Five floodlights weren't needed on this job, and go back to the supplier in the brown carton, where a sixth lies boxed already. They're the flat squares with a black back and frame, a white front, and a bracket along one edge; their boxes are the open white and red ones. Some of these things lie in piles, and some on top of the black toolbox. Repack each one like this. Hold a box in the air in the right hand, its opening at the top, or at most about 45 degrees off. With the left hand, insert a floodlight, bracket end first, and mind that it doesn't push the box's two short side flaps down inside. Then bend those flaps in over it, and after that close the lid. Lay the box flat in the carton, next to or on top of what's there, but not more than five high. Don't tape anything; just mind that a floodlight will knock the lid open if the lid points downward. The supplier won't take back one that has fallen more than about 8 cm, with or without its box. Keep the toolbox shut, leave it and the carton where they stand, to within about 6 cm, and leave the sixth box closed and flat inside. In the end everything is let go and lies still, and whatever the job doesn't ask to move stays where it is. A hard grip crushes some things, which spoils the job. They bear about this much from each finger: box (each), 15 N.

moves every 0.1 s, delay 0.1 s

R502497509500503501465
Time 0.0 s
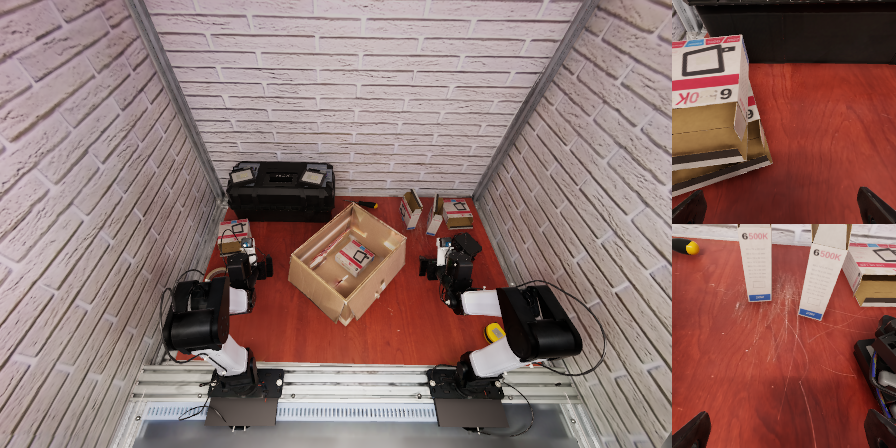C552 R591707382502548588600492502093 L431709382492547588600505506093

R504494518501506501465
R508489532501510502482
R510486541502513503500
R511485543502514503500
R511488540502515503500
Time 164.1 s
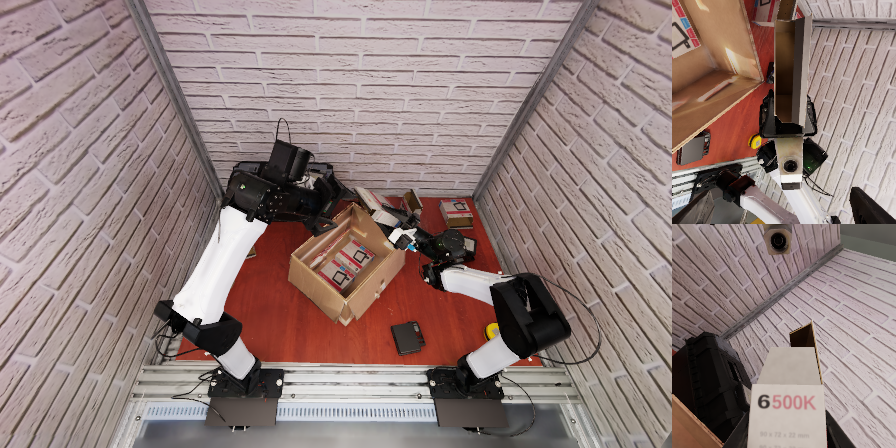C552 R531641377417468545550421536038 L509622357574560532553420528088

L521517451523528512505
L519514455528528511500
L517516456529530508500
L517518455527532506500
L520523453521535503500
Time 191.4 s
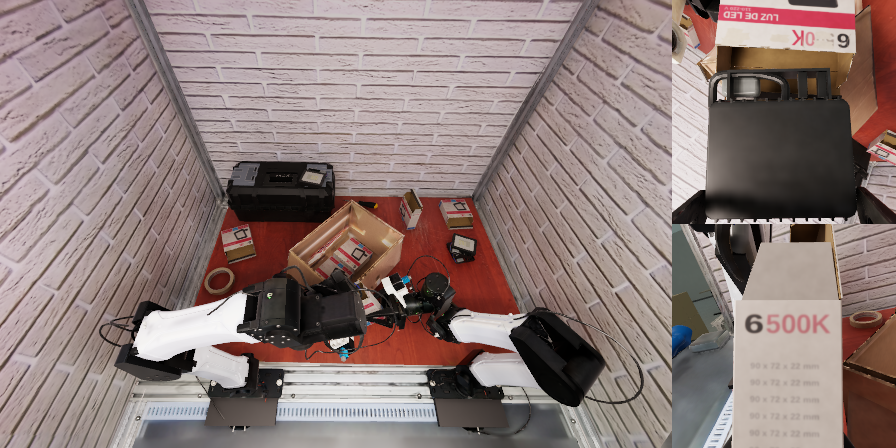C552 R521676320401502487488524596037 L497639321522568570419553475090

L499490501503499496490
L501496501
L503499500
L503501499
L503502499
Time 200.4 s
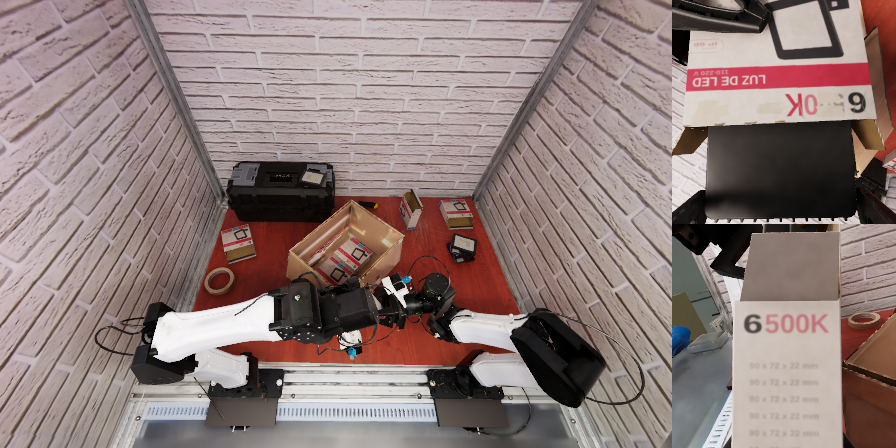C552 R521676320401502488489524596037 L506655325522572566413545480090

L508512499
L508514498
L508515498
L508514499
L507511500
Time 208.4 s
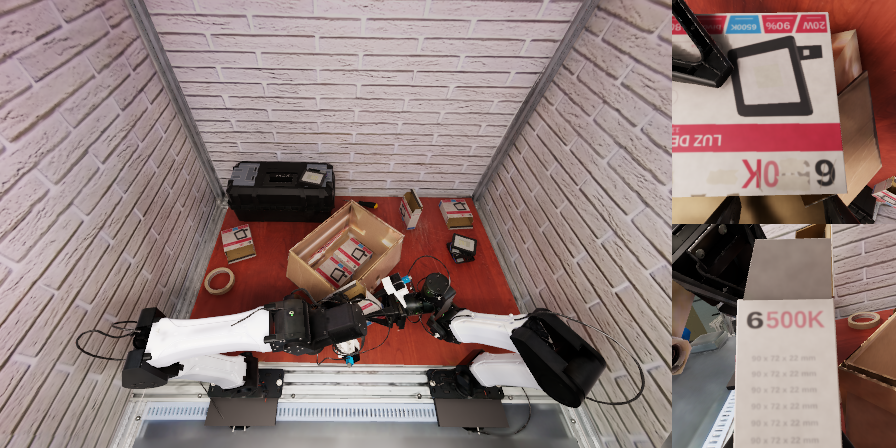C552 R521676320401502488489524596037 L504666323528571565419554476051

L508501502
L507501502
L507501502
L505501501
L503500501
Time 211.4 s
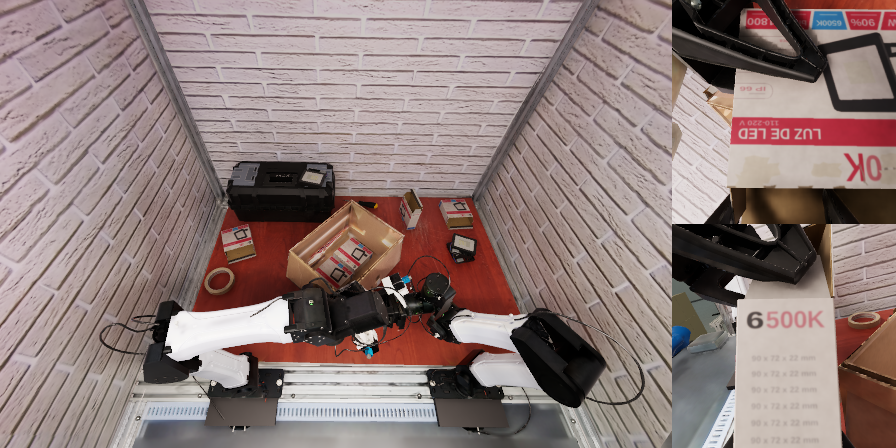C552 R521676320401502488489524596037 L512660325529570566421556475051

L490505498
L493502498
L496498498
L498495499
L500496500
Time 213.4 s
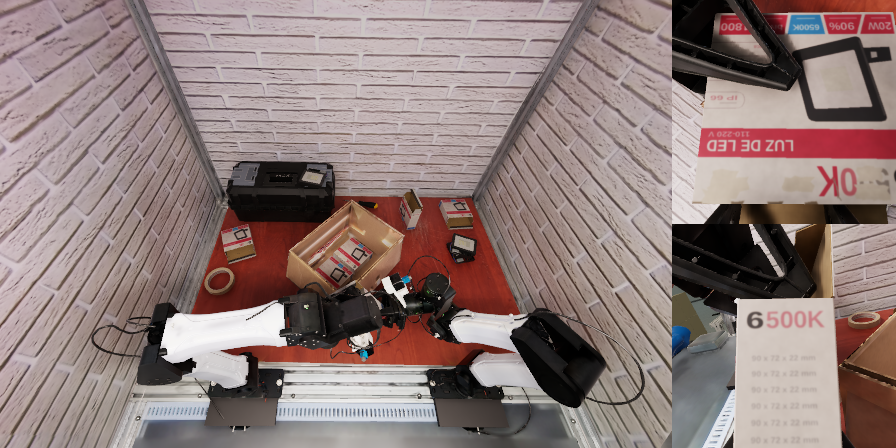C552 R521676320401502488489524596037 L512663325529570566420555477051

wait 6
L492491498497502499500
L484483496494504498500
L477477496490507496527
L475474497487511495527
L478481502484514495515
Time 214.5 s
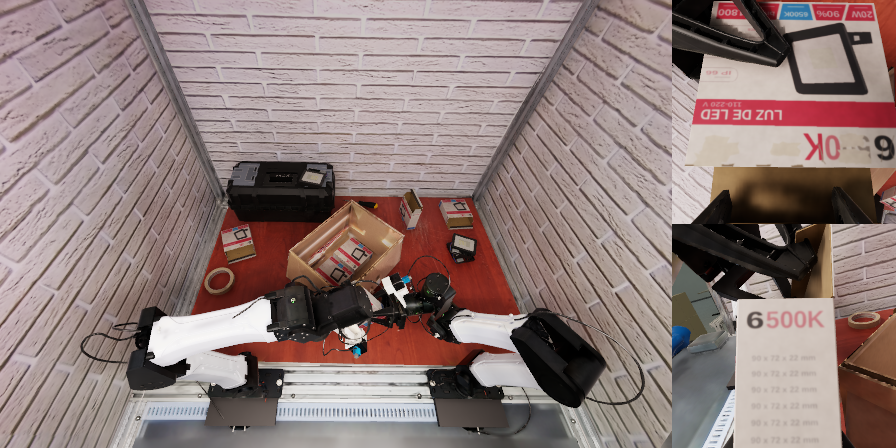C552 R521676320401502488489524596037 L506658326534573559422557474076

L483491505481518496500
L493502511483518497500
L501507516486518497500
L512511511490517497500
L519513508493515496500
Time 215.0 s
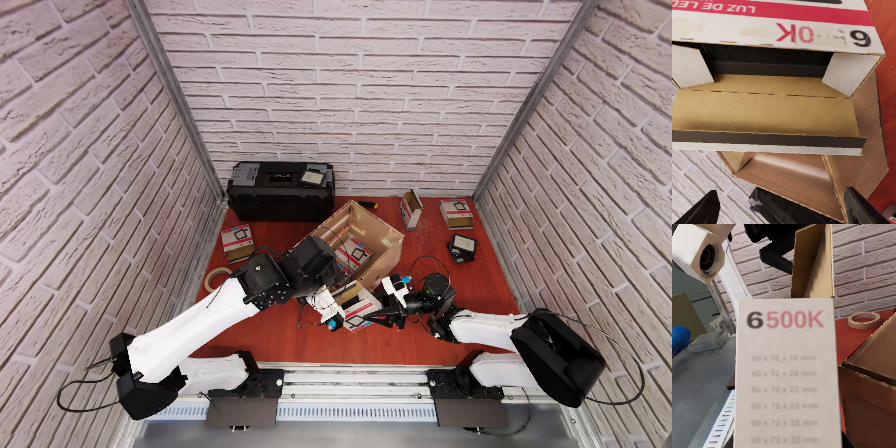C552 R521676320401502488489524596037 L498660336540582541421553469077

L523511502497512495500
L523513499499508496500
L517506489499505497500
L512497480500503498500
L509491477
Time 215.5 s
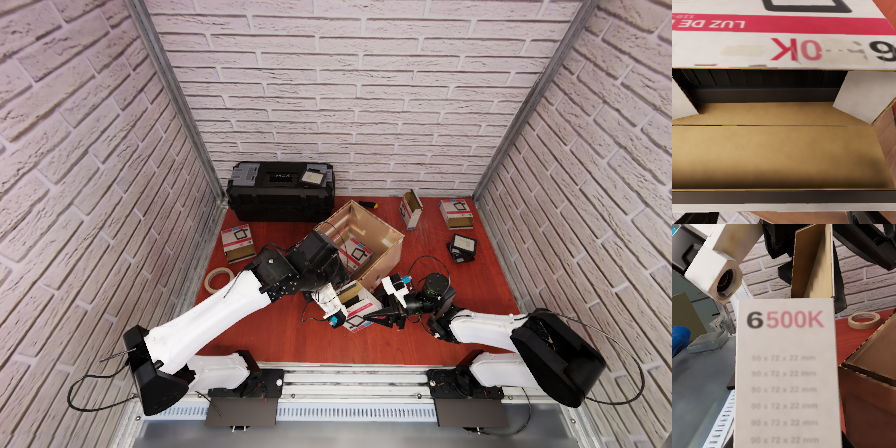C552 R521676320401502488489524596037 L504664335546582534420554476077

L504490479
L500493482
L500496483
L500498484
L501499485
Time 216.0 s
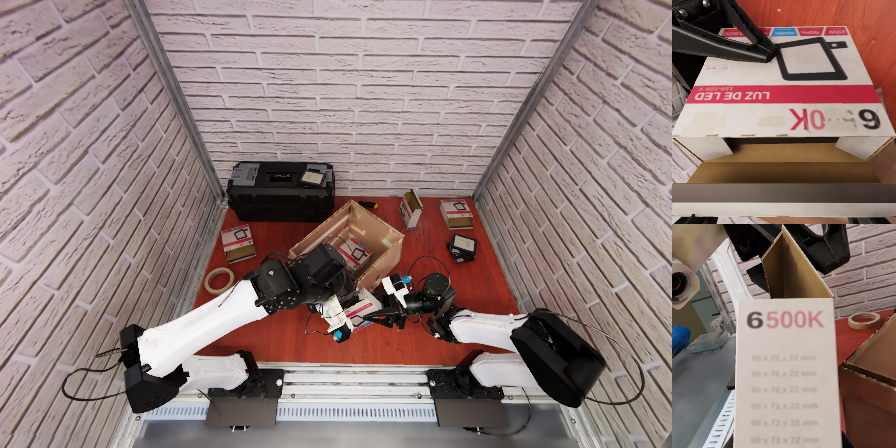C552 R521676320401502488489524596037 L507662327548581534420556478077

L501502488499497500500
L502505490499497500500
L502506492
L503504495
L504502496
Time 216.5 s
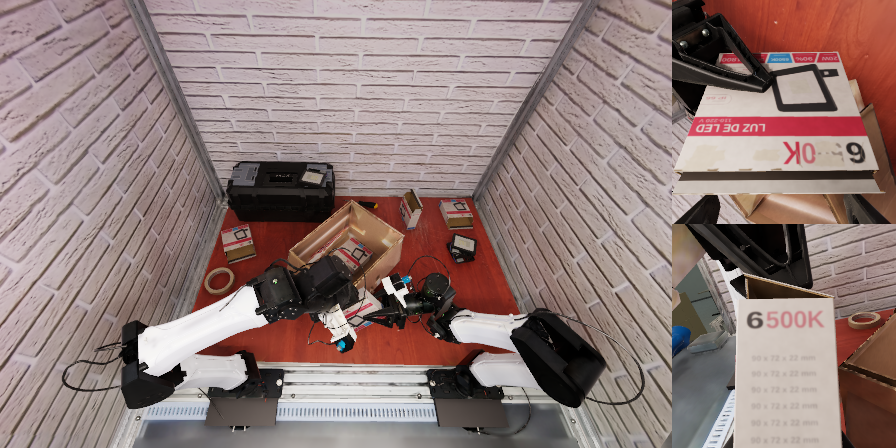C552 R521676320401502488489524596037 L508664323547582534420555477077

L505503497
L507504496
L506503497
L506502497
L506502497
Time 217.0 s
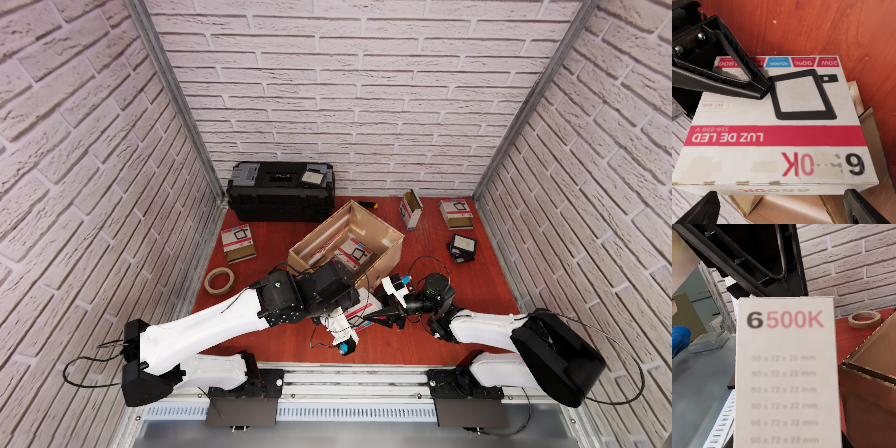C552 R521676320401503488489525596037 L508665323546582536420555476077

L506501497
L506501497
L506501497
L506501497
L506501497
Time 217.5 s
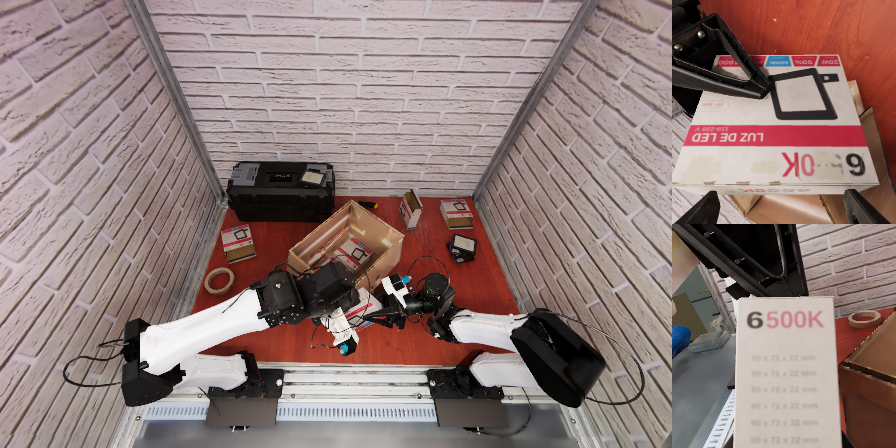C552 R521676320401503488489525596037 L508665323545581536420555476077

L505501497
L505501497
L501495498498501498500
L496490499498502498500
L488479514501496495460
L482469527504491492460
L477462549511482489476
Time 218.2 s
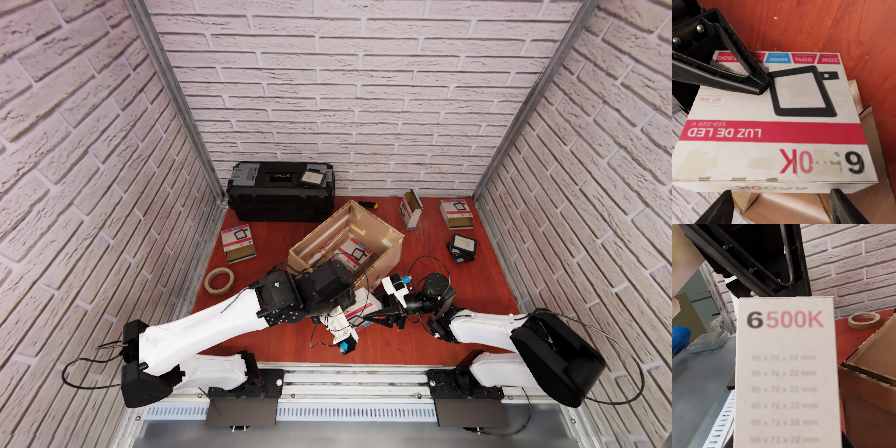C552 R521675320401502488488523597037 L506664326545581538423557471038

R500503500 L476459562516476487500
R494494498502497500500 L472458570520471487500
R488483496506494502500 L467458573522468487500
R477460488515489507500 L458456570523466487500
R470444481522485510500 L451457566524465487500
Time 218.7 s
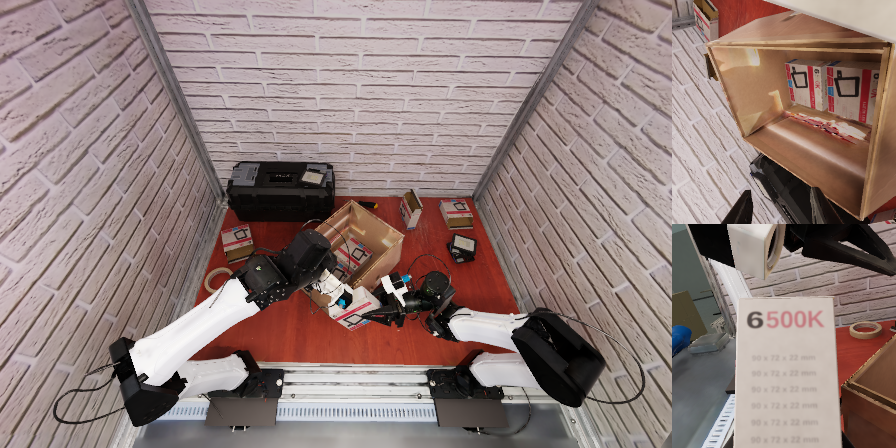C552 R517669319401499484484516597037 L496653351538564567445574460036

R470434472525483512500 L443455560524464487500
R474432467526483513500 L438452555525463487500
R482435462524484512500 L431450546525463487500
R488438460523485512500 L426449539526463487500
R494442471526491510500 L421455530526462488500
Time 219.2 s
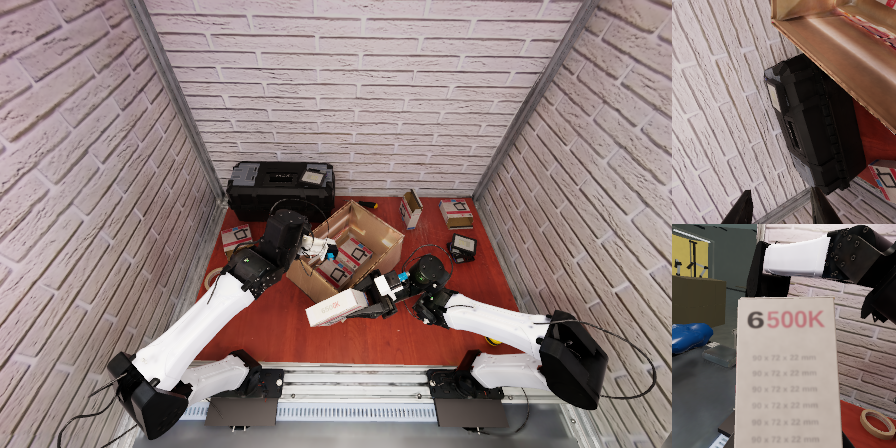C552 R506639307410488459463474589037 L473642372509541591474589463036

R497445484529497510500 L418459524526462488500
R497471518529510503500 L421479527523463489500
R496497544527520496500 L424495531521465489500
R501530567522528487500 L441518537515471491500
R506549579518532482500 L456534541510478493500
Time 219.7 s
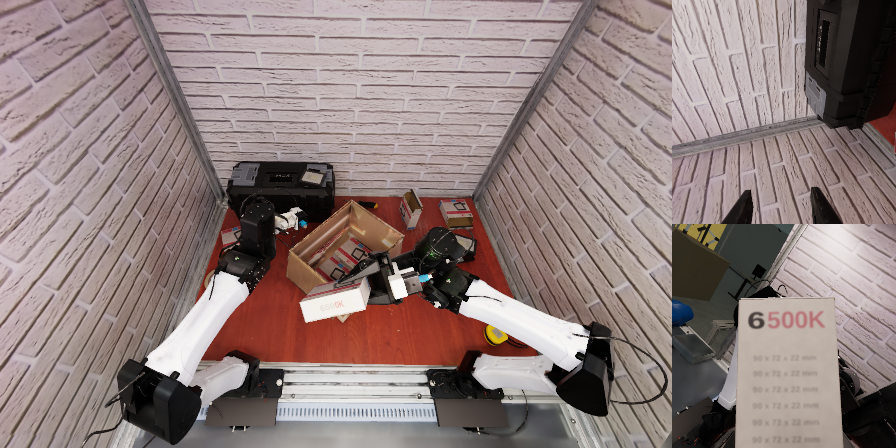C552 R506620312407493464477435573037 L445643385471522593497597476036

R518562576516530477500 L469545535507484494500
R530566569515527473500 L473548528506488494500
R539564562517521470500 L474550518505489495500
R543562557518516468500 L473551513505490495500
R524556558519508471500 L473553506504491495500
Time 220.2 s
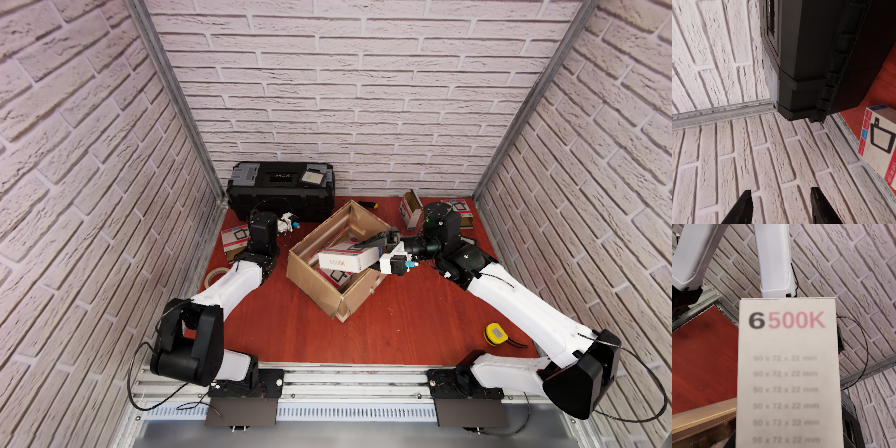C552 R517637343403522504485423562037 L437672395459529587505595471036

R505553560519501474500 L471555502504491495500
R477545555517494482500 L471554495503491495500
R459537550516489488500 L472554490503491495500
R458539536511489492500 L472549486504492495500
R459543524507489493500 L471546484504492495500
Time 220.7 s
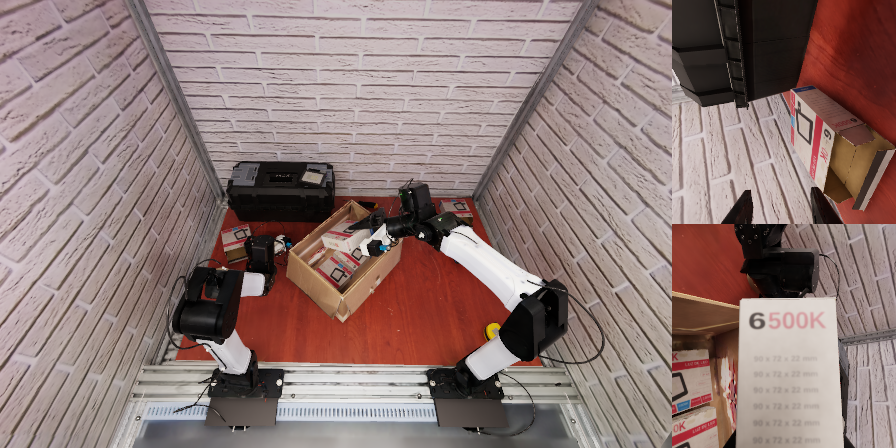C552 R509654369410542510466417544037 L426703389452538579513592463036

R473551511501493493500 L472529498506494496500
R482555506496496492500 L475513514508495497500
R489548502495497493500 L481497524509497499500
R492544499493498493500 L485490527509499500500
R496532496494498495500 L490487520507499500500
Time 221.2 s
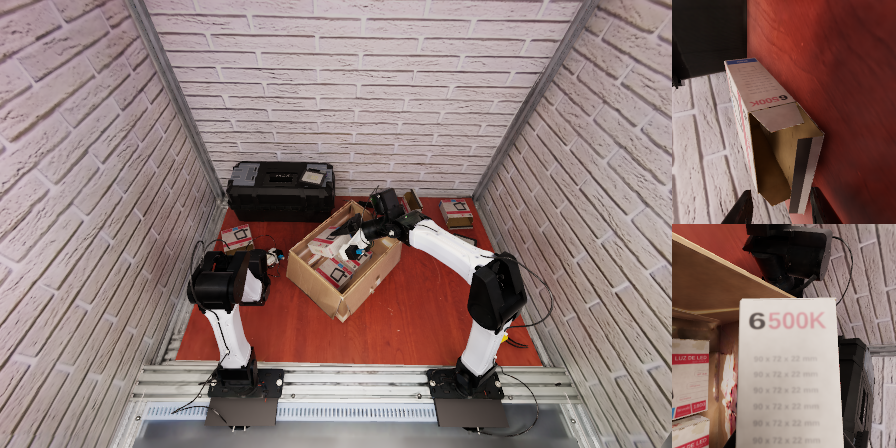C552 R501673374414551505456421542037 L419715389450539577519592465036

R498522493495498497500 L492490513505499501500
R500513492496498498500 L494493508503499501500
R500511491496498499500 L494494507502499501500
R500511491495497498500 L493494506
R500511490495497498500 L493494506502498502500
